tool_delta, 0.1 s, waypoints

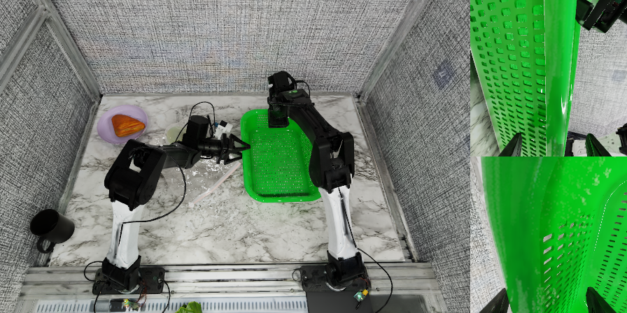R 167 813 684, -3 87 49, 4 49 -87, 66. L 46 799 507, 96 26 5, 26 -97 1, 56. Camera 894, 2 85 52, 100 -2 0

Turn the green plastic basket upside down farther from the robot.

R500502501500500500499 L500500500500500500499
